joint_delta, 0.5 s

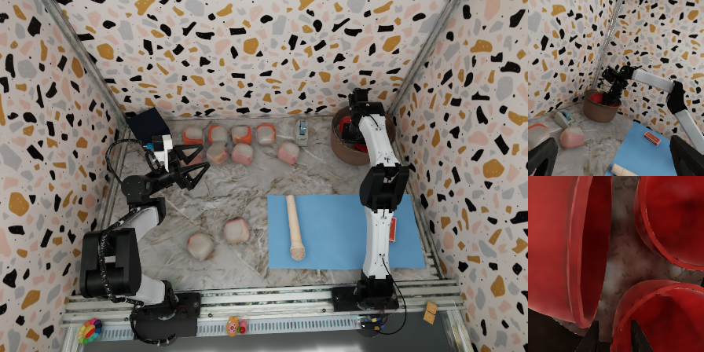R joints -1 144 141 -73 13 12, 536 -354 101, 23 -22 -95, -28 -95 15, 27. L joints 3 90 39 80 66 -49, 352 171 308, 40 -90 20, -88 -31 37, 93. Camera -89 21 978, 49 -3 -87, -4 -100 1

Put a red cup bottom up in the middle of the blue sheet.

R499481468534496501499 L500500500500500500501
